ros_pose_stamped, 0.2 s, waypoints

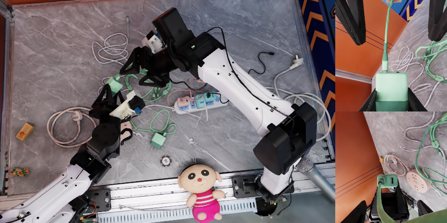R 356 79 186, -9 81 -57, -22 -58 -79, 71. L 331 151 152, 97 -4 -23, -21 -54 -82, 39. Camera 139 5 768, 18 -2 -98, -9 -100 0
right_pose: {position: {x: 0.3562, y: 0.0794, z: 0.1865}, orientation: {x: -0.884, y: 0.077, z: 0.089, w: 0.453}}
right_gripper: {position: 0.0709}
left_pose: {position: {x: 0.3310, y: 0.1509, z: 0.1521}, orientation: {x: -0.681, y: 0.387, z: -0.552, w: 0.287}}
left_gripper: {position: 0.0395}

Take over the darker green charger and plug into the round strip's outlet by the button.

right_pose: {position: {x: 0.3539, y: 0.0830, z: 0.1894}, orientation: {x: -0.878, y: 0.068, z: 0.094, w: 0.465}}
right_gripper: {position: 0.0711}
left_pose: {position: {x: 0.3311, y: 0.1509, z: 0.1520}, orientation: {x: -0.681, y: 0.387, z: -0.552, w: 0.287}}
left_gripper: {position: 0.0000}
